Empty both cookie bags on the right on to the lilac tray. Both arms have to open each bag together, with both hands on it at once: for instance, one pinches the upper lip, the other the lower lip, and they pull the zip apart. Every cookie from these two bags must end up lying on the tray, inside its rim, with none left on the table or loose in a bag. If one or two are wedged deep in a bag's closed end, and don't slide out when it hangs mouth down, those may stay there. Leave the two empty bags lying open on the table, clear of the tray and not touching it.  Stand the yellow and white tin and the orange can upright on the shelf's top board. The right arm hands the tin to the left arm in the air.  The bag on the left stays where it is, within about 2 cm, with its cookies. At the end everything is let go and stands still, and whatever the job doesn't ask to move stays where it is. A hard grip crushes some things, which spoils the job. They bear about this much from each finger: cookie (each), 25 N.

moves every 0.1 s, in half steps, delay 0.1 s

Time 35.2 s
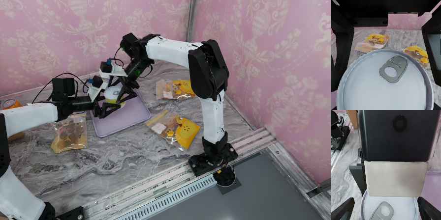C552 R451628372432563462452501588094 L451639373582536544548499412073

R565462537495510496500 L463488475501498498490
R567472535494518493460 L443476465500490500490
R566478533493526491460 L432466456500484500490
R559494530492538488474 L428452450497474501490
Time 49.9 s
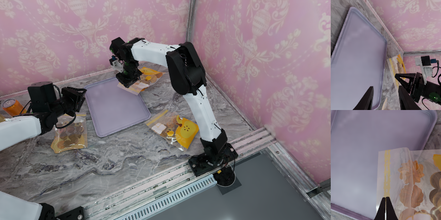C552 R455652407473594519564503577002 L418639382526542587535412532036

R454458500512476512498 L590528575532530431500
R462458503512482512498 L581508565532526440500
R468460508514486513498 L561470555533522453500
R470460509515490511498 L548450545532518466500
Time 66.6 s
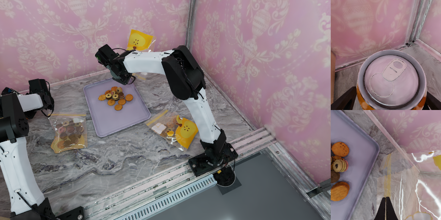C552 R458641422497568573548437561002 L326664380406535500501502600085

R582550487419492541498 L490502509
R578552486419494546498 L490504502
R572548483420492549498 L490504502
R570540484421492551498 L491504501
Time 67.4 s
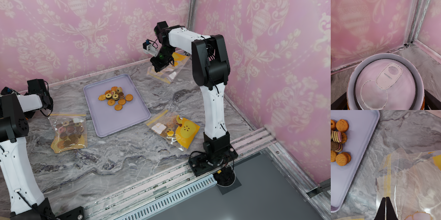C552 R492646430464590523564507576002 L324665381406535501502502600085

R513578471448486534498 L499500502500500500465
R494576467462488527498 L502500501500500500482
R482570471473490521498 L502500501500500500486
R481558474480492517498 L501500498500500500486
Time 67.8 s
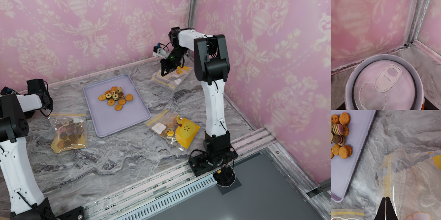C552 R498655429453588506561527574002 L324664381406535501502502600065

R483548484483494514498 L501500498500500500486
R485538489486494513498
R486534487485496511498
R487534486485496511498
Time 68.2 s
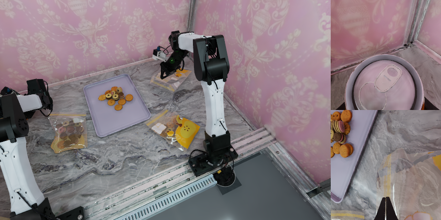C552 R497657429451587505559529575002 L324664381406535501502502600065

R487534484483496510498
R490534483483496510498
R490534483483496510498
R490528483483496508518
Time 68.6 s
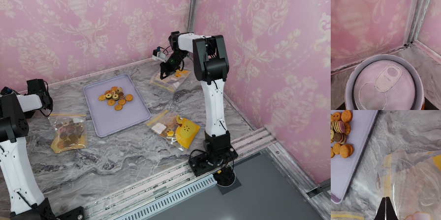C552 R496659428450587503559531575002 L324664381406535501502502600065

R493514486489498506518
R496502489493498506513
R499496493
R500498496
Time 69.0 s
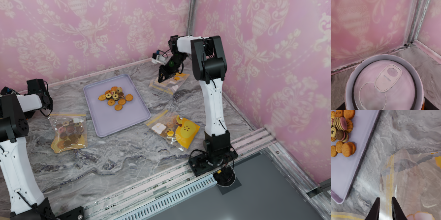C552 R495662427447585498556536574019 L324664381406535501502502600065

hold
hold
hold
hold
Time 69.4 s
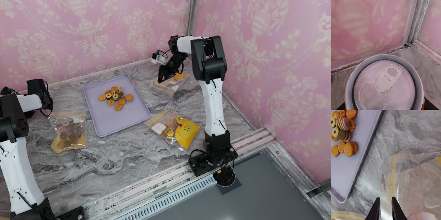C552 R494661426447585497556538574019 L324664381406535501502502600065

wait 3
R506494502 L505496498
R508490501 L509492499
R516476503 L522478499
R521462502 L535464500
R525446502503502499500 L551440498498508499490
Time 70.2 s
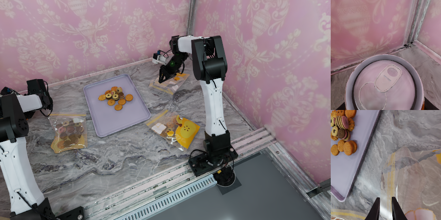C552 R496661426447585496556538573019 L324664381406535501502502600065

R529432499505504498500 L568416503499514502490
R526426490506510496531 L583386509503526503490
R524420480509516495531 L585358521508534506490
R515428470510528491516 L583328525516544509490
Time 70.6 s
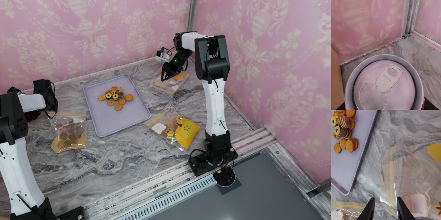C552 R500656426448585497558539571041 L336663378409540507512510599065

R511446459507538490500 L579306529524550510490
R501472452506548485500 L574298521526552511490
R488486458509554484500 L572300514527550509490
R477490457512558483500 L571302498525546508490
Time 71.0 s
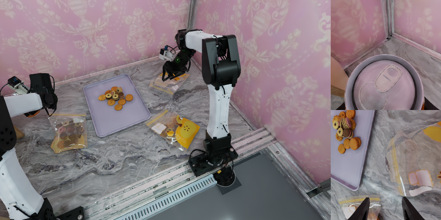C552 R503651416453588504571536561049 L349645377414542529536509593065

R477488466513564484500 L571302482523540508490
R481486472515568485500 L567302461518532508490
R485486474517570486500 L564306447517528507490
R486488472517572486500 L561312435513524506490
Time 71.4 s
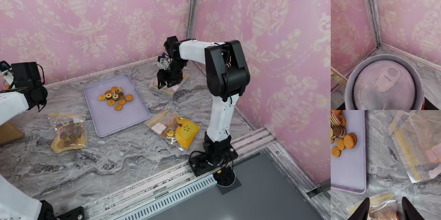C552 R499652405464592513587527542049 L360622373422540548554505584065

R487488470517572486500 L559316428511522505490
R489488469519574486500 L559312428513520506490
R492488468519574486500 L560302426515520504490
R494488467519576486500 L561298419517520505490
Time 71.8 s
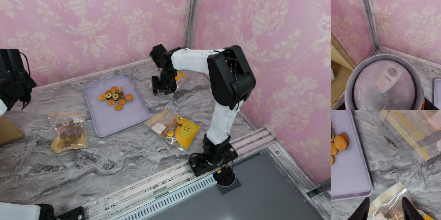C552 R495654395479595523597517517049 L369602361428541556563506577065

R496488463519576486500 L560300415515520504490
R501490457517576486500 L559308408515520504490
R504494454516576483500 L558318405512518503490
R504494456516576483500 L545336400510514502490
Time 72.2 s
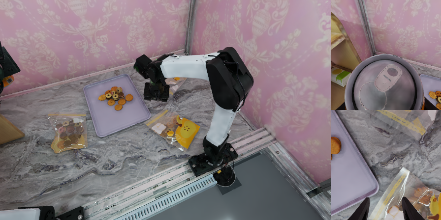C552 R491655385494595530599509490049 L379576351434539565571504570065

R500494459516576483500 L533350399510510502490
R501492461518570484500 L502384403506500502490
R505490463518566484500 L482414410501492503490
R511488470517556486500 L453444412500482504490
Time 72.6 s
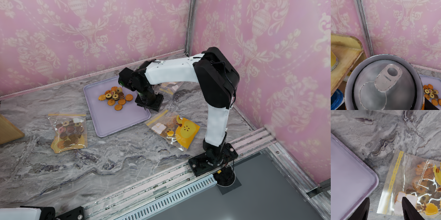C552 R488656376511595530592502461049 L384553336439536571576501565065

R510488476517550486500 L428458410503474503490
R513486486516538487500 L408468406505468504490
R511486494515528489500 L405462407511468505490
R513484501515518491500 L409454409518472508490
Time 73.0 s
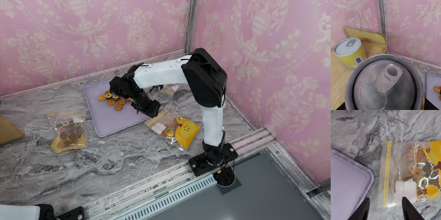C552 R487657371522594528582498443049 L371553323428542556563506577065

R513484506514510493500 L413450415520474509490
R509484508514506493500 L419446430520480513490
R507484509514502493500 L424440450522484516490
R507484509514502493500 L437436469522490520490
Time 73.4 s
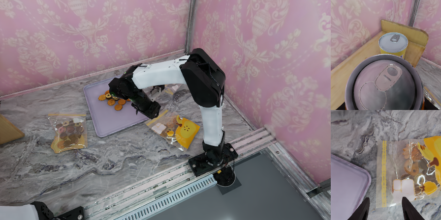C552 R488657370524593527579497438049 L354555306419546537544506590065

R507484509513500495500 L445436481521494522490
R505488509511500496500 L459436495520500524490
R505490509508500497500 L467436501518500523490
R504492506505500498500 L479434508518504525490
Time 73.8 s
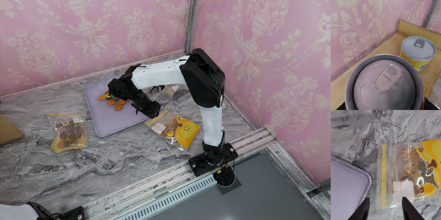C552 R488656371526592531578498438049 L346555300417547530536504593065

R501496503 L486430512518504525490
L494426508519504528490
L495424507519504528490
L496424505519504528490
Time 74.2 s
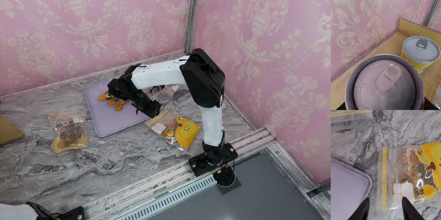C552 R489655372527591532578499438049 L345557300418548531537504593065

L496424505519502528490
L496428505517502527490
L496442505515500522490
L496458505511500515490
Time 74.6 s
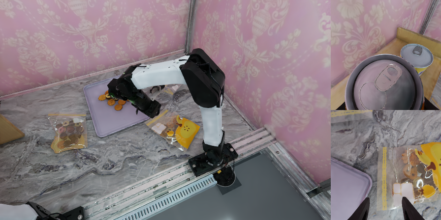C552 R489655372527591532578499438049 L345551300415542533538502593065

L496472505508500512490
L497482503505500509490
L499492502
hold
